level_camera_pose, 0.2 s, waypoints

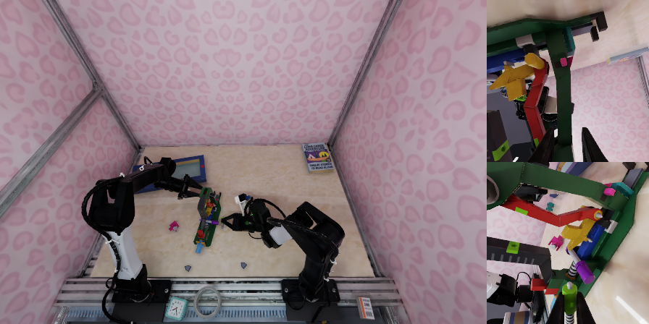R -92 809 357, -91 33 24, 40 86 32, 12. L -199 766 471, 91 41 -7, 18 -25 95, 28. Camera 884, -1 77 64, 100 2 0
R477702339409533524540586532012 L450692368591541493518475595028

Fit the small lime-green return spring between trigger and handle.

R473693346411514543526594523000 L450692367591541492519476595028
